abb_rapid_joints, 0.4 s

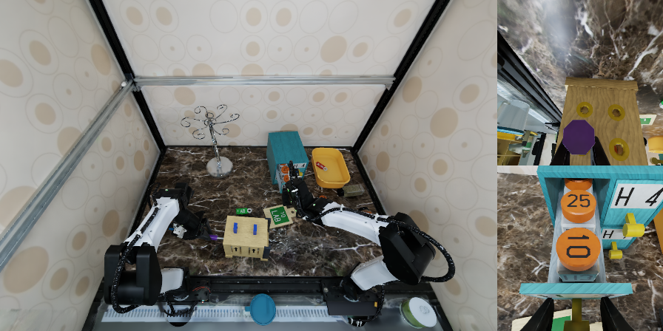R joints 39 86 48 -3 26 21, 359 -111 131, 79 8 -60, 10 -100 0, 42. L joints -2 74 50 -74 31 -85, 161 217 119, -13 -51 -85, 99 -9 -10, 17. Camera -137 68 883, 65 0 -76, 0 -100 1
T_ROB_R: MoveAbsJ [38.8,86.5,47.9,-3.2,26.2,21.1], vmax, fine, tool0;
T_ROB_R: g_MoveTo 42.4;
T_ROB_L: MoveAbsJ [-1.8,74.3,49.9,-74.3,30.5,-85.2], vmax, fine, tool0;
T_ROB_L: g_MoveTo 17.5;

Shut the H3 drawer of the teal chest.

T_ROB_R: MoveAbsJ [33.0,97.2,59.0,-0.8,20.4,15.8], vmax, fine, tool0;
T_ROB_R: g_MoveTo 41.6;
T_ROB_L: g_MoveTo 0.0;
